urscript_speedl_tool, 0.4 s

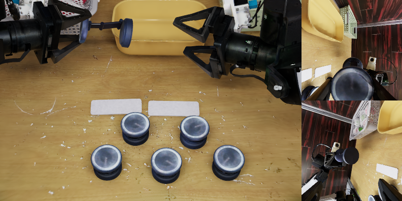R 68 514 566, -87 16 46, 27 95 18, 88. L -132 518 598, 83 26 49, 29 -96 3, 61. Camera 726, 0 78 63, 100 0 0

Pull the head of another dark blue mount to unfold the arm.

speedl(in_tool([-0.026, 0.033, -0.034, -0.33, -0.20, -0.63]), a=5) # right
rq_move(1) # right
speedl(in_tool([0.050, -0.044, -0.046, 0.51, -0.03, 0.27]), a=5) # left
rq_move(196) # left
